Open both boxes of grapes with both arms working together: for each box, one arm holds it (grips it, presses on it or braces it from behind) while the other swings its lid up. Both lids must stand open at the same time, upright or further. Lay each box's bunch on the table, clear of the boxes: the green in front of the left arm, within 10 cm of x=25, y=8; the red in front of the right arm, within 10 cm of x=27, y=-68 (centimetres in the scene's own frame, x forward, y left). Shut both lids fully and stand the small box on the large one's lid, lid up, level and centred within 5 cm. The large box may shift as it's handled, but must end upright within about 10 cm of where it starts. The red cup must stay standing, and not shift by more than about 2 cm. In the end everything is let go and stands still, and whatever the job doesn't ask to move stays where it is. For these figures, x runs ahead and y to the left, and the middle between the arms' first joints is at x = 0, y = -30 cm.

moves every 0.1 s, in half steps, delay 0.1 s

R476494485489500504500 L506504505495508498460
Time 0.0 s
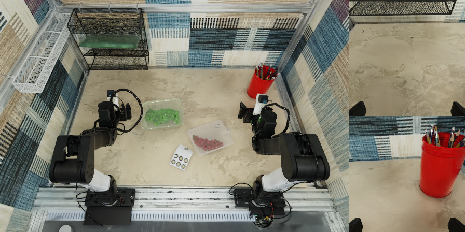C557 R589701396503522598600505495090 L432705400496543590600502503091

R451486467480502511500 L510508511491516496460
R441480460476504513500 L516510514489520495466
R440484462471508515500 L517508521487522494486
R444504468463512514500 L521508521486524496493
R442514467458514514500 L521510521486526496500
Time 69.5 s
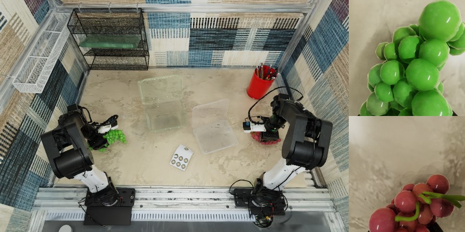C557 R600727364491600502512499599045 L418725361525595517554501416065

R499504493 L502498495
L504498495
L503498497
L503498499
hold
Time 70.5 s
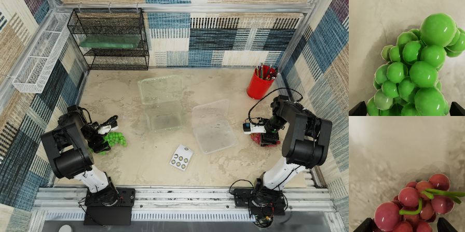C557 R600728363491600501512501599068 L418725360526595516554499416088

hold
hold
hold
R500458500 L501462503
R500418500 L498420504
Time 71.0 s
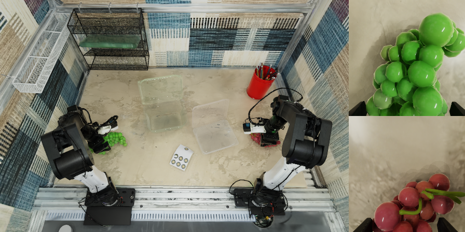C557 R600728363491600500512501599068 L418725359526595516554499416088

R501382503 L498384505
R501364503 L498368504
R496406489 L506412492495500498500
R492452479492500503500 L511460481490500493500
R492488474489500504500 L510494478488500492500
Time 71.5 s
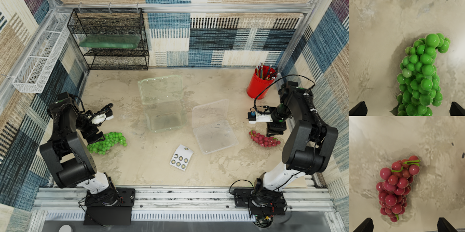C557 R601709366492600505512496599068 L417706363523595522554506416088

R495496482492500503500 L506498487491500496500
R497496492 L502498495495502498500
R499496497
R500496500
R501496503 L498498505
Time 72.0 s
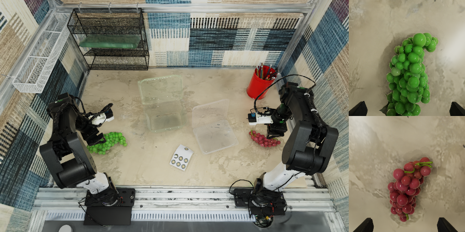C557 R600708363491600500512501599068 L419705359526595516554500416088

R500496504 L498500505
R500496504
R500498504
hold
hold
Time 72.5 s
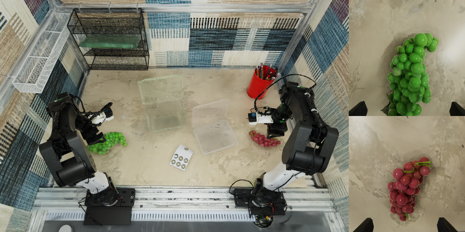C557 R600707363491600500512501599068 L418705360526595516554499416088

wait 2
R474496486507500499494 L505494518504502500494
R450494471512498499494 L512488536508504497494
R428490456516496499488 L516484551512504497488
R442492467513498499488 L516488542510502498488
R444496473515502500488 L516488542511502496488
R441502471513504499488 L516486547511500496488
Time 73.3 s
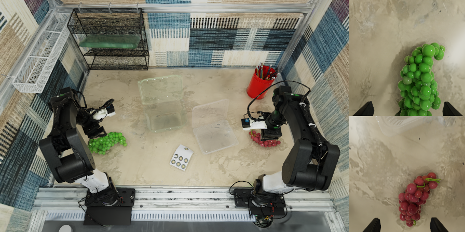C557 R591704357491599507508494599051 L420703366527594519551503414072

R426502460515502500488 L520484557513502495488
R447498472513502499488 L517488545512500497488
R452498474514506498488 L516486547512500497488
R447502472514506498488 L517486549512500497488
R432504460515504496488 L518482561513502495488
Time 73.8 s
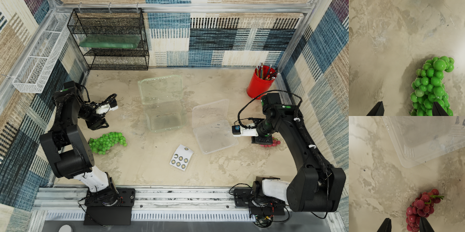C557 R578703350490598515505485599028 L423701373529593523548507413049

R457502474514508498488 L516488547511500496488
R459500479515512496489 L516486547511500494488
R455504478515512496491 L519484550513500495488
R437504465516506494493 L524482559515502496488
R432502476521510497495 L525482566516504494488
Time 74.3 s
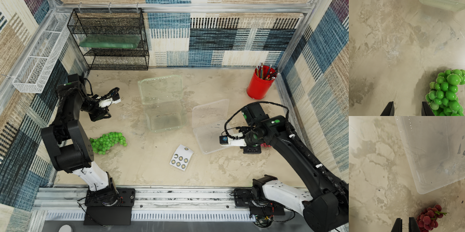C557 R566701343489597521500479598008 L426699381531591527546511412029

R432500491523516497500 L527482567516504494488
R437504502523518497500 L525482566514502493489
R433506522527520499500 L528482563513506491491
R426504537529518500500 L530482564510508487493
R420500545531516503500 L531484562509510484495
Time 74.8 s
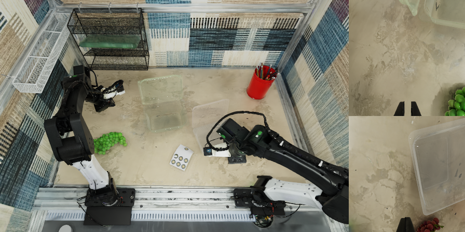C557 R550702335491595529494471595000 L430695393535588532541517410005

R413492557532512508500 L533488557507512484500
R407486565534510511500 L538488552507514484500
R403484568536508512500 L539488549505516485500
R425486554530506511500 L531490534505514489500
R425486554530506511500 L532492532503514488500
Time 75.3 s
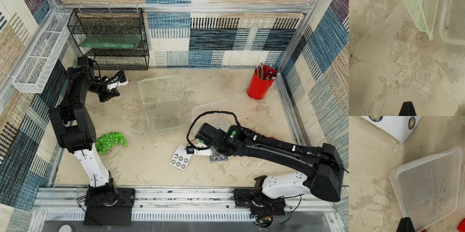C557 R536704341494592539494461592000 L435693405545583533536518408000

R420486556530504511500 L533492535504514486500
R403488559531502510500 L538490546505516485500
R423488549526502510500 L533496535503512488500
R423486549528502511500 L535496529501514487500
R418484551531502510500 L537494530502514486500
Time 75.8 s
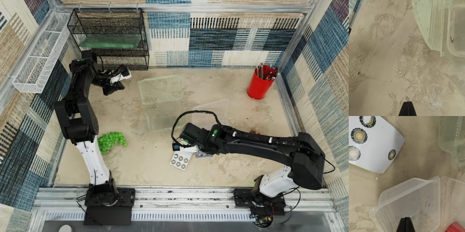C557 R524705347493588546492453588000 L439692412551579532530518406000

R403486555531500510500 L543492541505516485500
R422488546526502510500 L535498529503512488500
R427488546529502509500 L538500524503514488500
R421486548530500507500 L540498523506514487500
R404490553532498508500 L545494531509514484500
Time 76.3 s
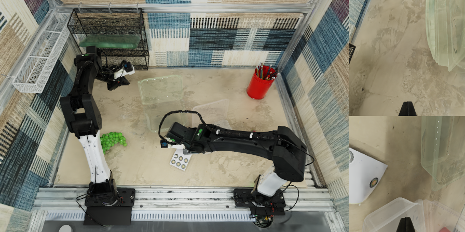C557 R511706354492583555491445583000 L445690419559575529524519405000

R424490542527498508500 L536498523506512487500
R427498539528498506500 L539498524508512486500
R423502540530498507500 L545498527510514487500
R416508541532498508500 L547498528513514486500
R417524537532498508500 L555498534516516485500
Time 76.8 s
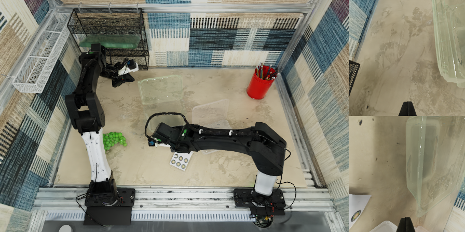C557 R497709360490578562488437577000 L451689424566570528518522404000

R426528532533498509500 L553498533516516485500
R429526529533498509500 L550494536516514485500
R445508524528500511500 L535496525512510488500
R453502522525502512500 L530496520511508490500
R455498521525502512500 L527496519510508492500
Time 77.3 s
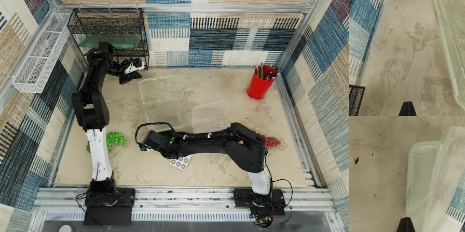C557 R488718362489572568484431570000 L459689428572564527512527404000

R456504520524502511500 L528498521510508492500
R462510516523502508500 L528502520509508491500
R467506514520502509500 L526504516508506493500
R469500515520502509500 L522502514506506492500
R470498513520502509500 L520500514507506494500
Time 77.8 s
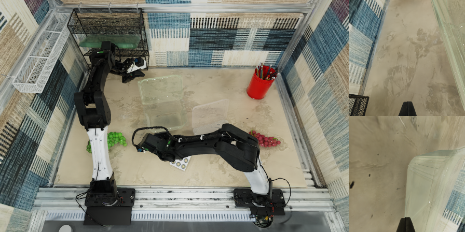C557 R484722364487567573484426565000 L462689430575560527510531405000

R471500511518502508500 L519502515505506494500
R472502509518502508500 L520504514505506494500
R474498508516504507500 L517504510505504494500
R479492508516504509500 L515504505502504495500
R481488509514504508500 L513504506
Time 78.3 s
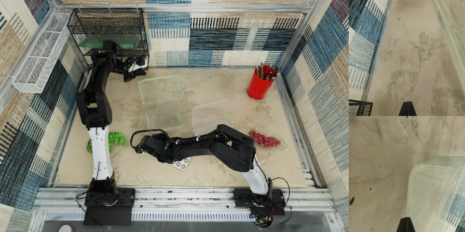C557 R481724365486565575483424563000 L464688432577558528509533406000

R483488508514504508500 L512506503
R486490507512504508500 L510506502
R486490507512504508500 L510506502
R489492506510504507500 L509506504
R491494505508502506500 L505508502
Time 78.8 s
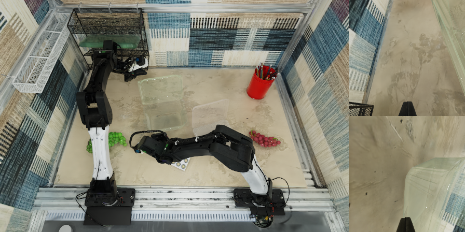C557 R480723365485562577485422561000 L465688432578557527508533406000

R496494505505502504500 L501506503
R497496503
hold
hold
hold
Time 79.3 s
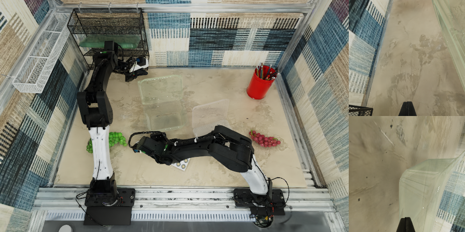C557 R479722366485559579487420558000 L466689433578556527508534406000

R499502506 L500500491
R498502514 L501500483
R496502523 L503498475
R498502530 L504478471
R499502532 L506450472513500501500
R498504534 L507436475517500501500
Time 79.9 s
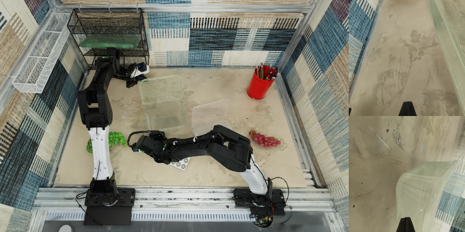C557 R478722368485559579487419557000 L466697429578558522508527404000

R498504523 L510434463517498501500
R497504512 L512438450513498501500
R498504505 L513442442508498501500
R498504505 L512440444510498502500
R498504505 L511446441510498502500
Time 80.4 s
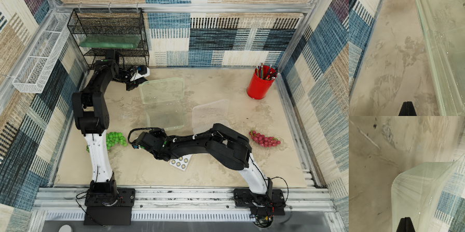C557 R478722371486559580487419557000 L468691420579557524507530405000

R498504505 L511452437507498503500
R499502506 L511458437506498505500
R500500504 L510464439505496509500
L510474439505496513500
L508482438502496519500
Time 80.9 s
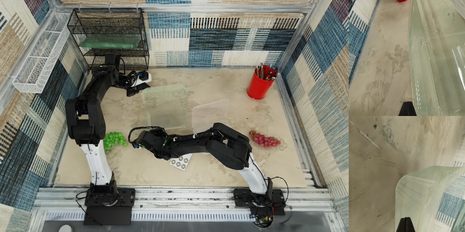C557 R478723372485560579487420558000 L471687408579557523506530405000

L506490439501494522500
L504496438500494524500
L500506436497494525500
L499512440497494525500
R502492486 L497524439497492527500
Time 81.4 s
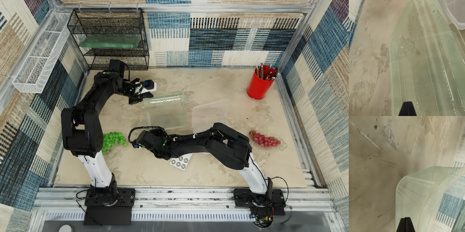C557 R478723372485560578487420559000 L475688395574564521502529404000

R506486472 L496534437496492529500
R514478465 L496540441498492530500
R522470457 L496542450499492530500
R532460459 L493548462500492529500
R537450466 L490552469500492529500
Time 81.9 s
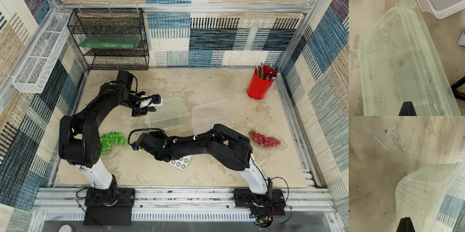C557 R477723369484561578486421559000 L477696383565574516498523403000

R542446475 L486544483503492521500
R547448478 L485536493508492517500
R548452476 L487528501510492511500
R551454475502504496500 L488524501512492508500
R548458476 L489512504511494505500
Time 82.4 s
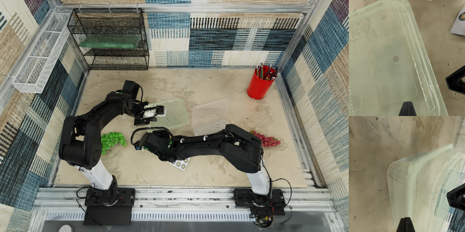C557 R482714365483560578488420559000 L478708377558580514496520402000

R550460477 L488512501507494508500
R552464477502502495500 L487512501502494510500
R556466479502502495500 L486512498500494511500
R560468479502502495500 L485512495500494511500
R563468482502502495500 L485512495500494511500
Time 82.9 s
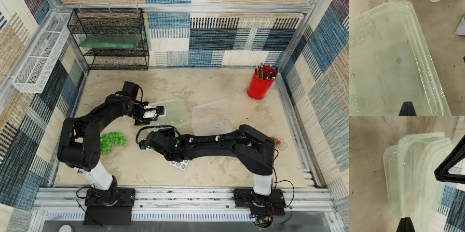C557 R488708363483560578488420559000 L478708378559579518496524403000

R562474484502502495500 L485490495500494511500
R558480489502502495500 L486472496498494510500
R554486492502502495500 L486460496499496508500
R543492493501502494500 L489460500
R539492496501502494500 L497450503
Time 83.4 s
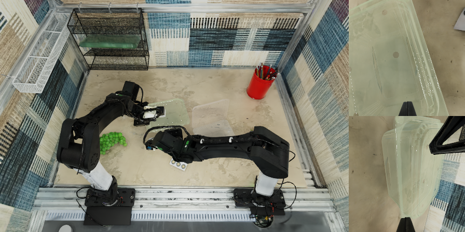C557 R495704361482560578488420559000 L476708377554582517497522402000

R537492497 L501444507506500496500
R539494496501502494500 L504438511507500494500
R537494495 L507438510510500493500
R536494494 L505440509510500493500
R536494494 L505442509510500493500
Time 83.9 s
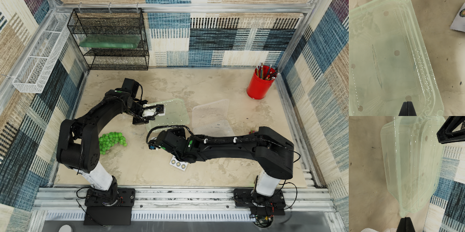C557 R498703361483560578488420558000 L476704377553584516497520402000

R536494494 L505442509510500493500
R533494495 L506446511510500493500
R529496494 L505452509508500493500
R526498492 L505456509510502493500
R525500494 L507458510510502493500
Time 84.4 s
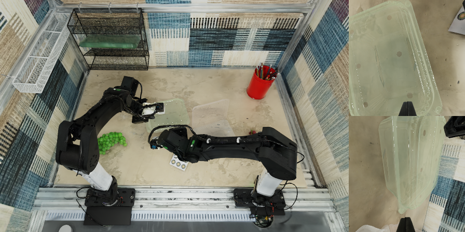C557 R499702361483559579489419558000 L476702377553584516498520402000

R525500494 L506458511510502493500
R525500494 L506458511510502493500
R520500494 L507464510510502493500
R512498497 L505476502505502494500
R507500499 L504490500
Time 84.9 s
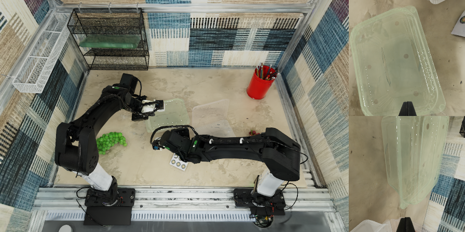C557 R502702360484560578487420559000 L476697378553582519498524403000

R504502500 L504498500
hold
hold
hold
hold
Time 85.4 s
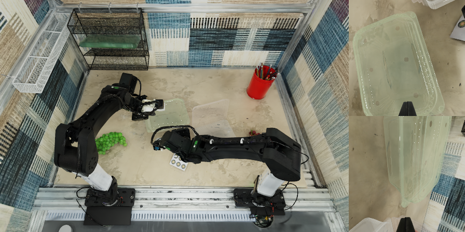C557 R503703360484560578486420559000 L477696378555581518498524403000

L499504502
L499504502
L499504502
L499504502
L499504502
R525502487 L521498512
R552504473501504503500 L543492522
R570504462 L559488529
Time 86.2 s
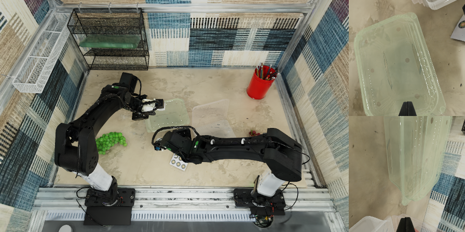C557 R505703359485560578486420559000 L478695379556581518497524403000

R571500460501506503500 L568488529
R568502456501506503500 L566490530500494504500
R569508454 L560492532499492506500
R573514454498506499500 L559494534499490506500
R578514454498508499500 L559494534499490506500
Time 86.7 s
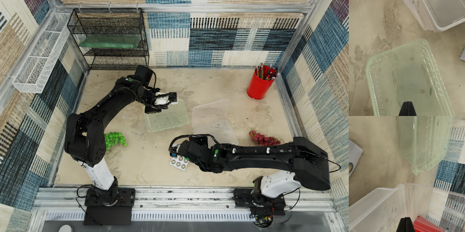C557 R521703352486559580490419558000 L492692384557580517494525403000

R575512455499508497500 L558498531498490505500
R580514455497508497500 L558502526498492505500
R582516454498508495500 L557506524497492507500
R584516455498508495500 L554510520497492507500
R582530460499508493500 L563514520497492507500
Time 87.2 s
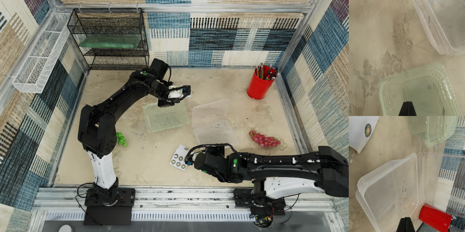C557 R536704343488559580493419558000 L505689390558580518495525403000

R582542469499510493500 L572518521497492507500
R559536481499510493500 L552518517498492505500
R537542495499510493500 L549520513498492505500
R515544505500508496500 L544520515499490506500
R509552509502506496500 L550514521502492505500
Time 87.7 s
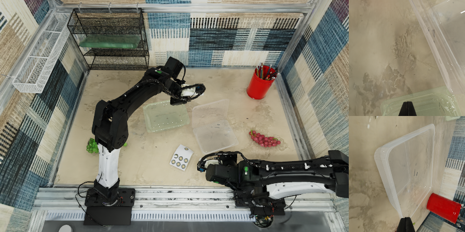C557 R547710338492560580494420559000 L517691393557580517495524403000

R501548512 L546518514499492506500
R492536514501504503500 L537518510499492506500
R485528513 L526518510499492506500
R483522512 L521516507499492506500
R487522509501500503500 L519516506499494506500
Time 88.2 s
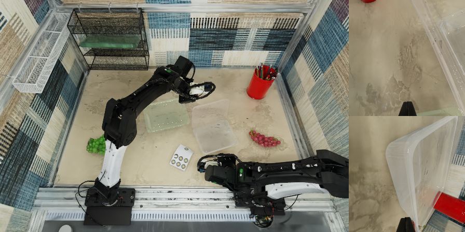C557 R549718340496559580495420559000 L526692396557580518496524403000

R490522508 L517516506499494506500
R490522507 L518516504499494506500
R491522505 L518518504499494506500
R491518505498500499500 L516516503499494506500
R493514501 L510516502499494506500
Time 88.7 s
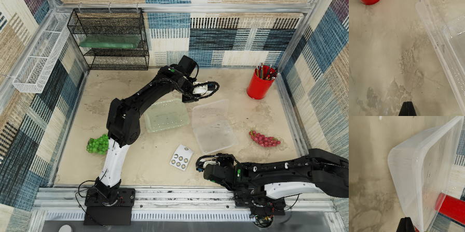C557 R548722342496558581497419558000 L529692397557580518496524403000

R494510499 L504516500499494506500
R496508498 L502514501499494506500
R496508498 L504514502499496506500
R498508499 L504514502499496506500
R498508499 L502512501
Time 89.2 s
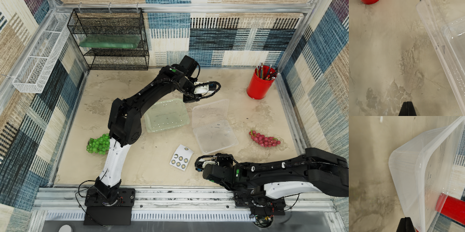C557 R547722342496558581497419558000 L530693397556581518497524403000

R498504499 L501510498
R498504499 L500504500
hold
hold
hold
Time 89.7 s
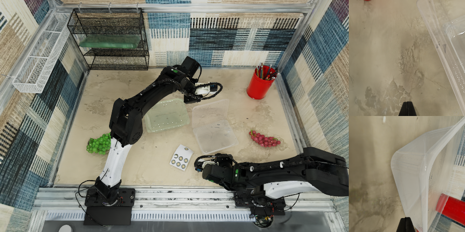C557 R547723342496559581497419559000 L530694397554582519498524403000

hold
hold
hold
R498500505 L503500493
R493502510 L505500485
R491504516 L506500476
